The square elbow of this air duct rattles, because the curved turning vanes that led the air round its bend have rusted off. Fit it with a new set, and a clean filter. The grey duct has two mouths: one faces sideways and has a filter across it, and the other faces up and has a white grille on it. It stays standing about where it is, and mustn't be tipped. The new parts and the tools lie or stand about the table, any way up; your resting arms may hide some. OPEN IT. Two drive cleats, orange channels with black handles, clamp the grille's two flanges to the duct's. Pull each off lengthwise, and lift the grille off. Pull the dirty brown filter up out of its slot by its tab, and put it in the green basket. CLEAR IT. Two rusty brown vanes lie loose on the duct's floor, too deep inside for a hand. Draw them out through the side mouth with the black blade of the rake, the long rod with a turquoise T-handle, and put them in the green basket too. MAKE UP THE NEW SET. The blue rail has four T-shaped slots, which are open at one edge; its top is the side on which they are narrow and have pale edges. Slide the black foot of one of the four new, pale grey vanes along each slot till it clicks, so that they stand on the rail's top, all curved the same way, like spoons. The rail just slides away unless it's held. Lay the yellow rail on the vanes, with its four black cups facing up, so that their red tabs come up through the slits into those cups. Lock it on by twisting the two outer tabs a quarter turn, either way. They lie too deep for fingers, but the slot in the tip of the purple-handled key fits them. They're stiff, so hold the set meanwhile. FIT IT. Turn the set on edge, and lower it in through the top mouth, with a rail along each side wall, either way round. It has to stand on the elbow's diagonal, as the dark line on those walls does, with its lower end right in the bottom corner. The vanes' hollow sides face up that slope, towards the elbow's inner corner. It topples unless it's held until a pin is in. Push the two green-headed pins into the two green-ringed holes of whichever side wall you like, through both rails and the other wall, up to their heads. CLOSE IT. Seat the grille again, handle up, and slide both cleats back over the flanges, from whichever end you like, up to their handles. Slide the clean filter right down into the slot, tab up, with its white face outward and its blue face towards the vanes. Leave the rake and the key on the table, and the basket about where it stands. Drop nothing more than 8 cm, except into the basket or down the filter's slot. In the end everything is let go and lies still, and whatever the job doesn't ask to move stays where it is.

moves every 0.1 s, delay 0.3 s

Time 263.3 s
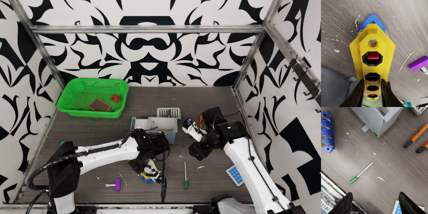C552 R536676333476594524570500571066 L476705326485598512432499427023

R500500501500500500466 L500502500500500499521
R500500501500500500466 L500502500500500499522
R500500500500500500482 L500501500500500499519
L500498501
L499497500
L499498500
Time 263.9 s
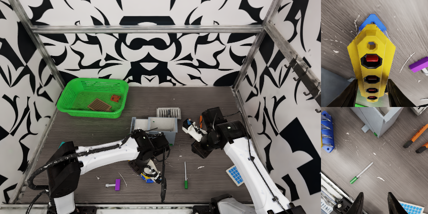C552 R536676333476594524570500571033 L476706326486598513432500427043

L499498500
L499491500
L499485500
L499479499
L500474500
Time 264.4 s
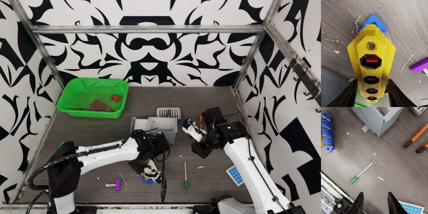C552 R536676333476594524570500571033 L476706326486598513432500427044

L499472502
L497472503
L486472511503495499500
L474473519505491498500
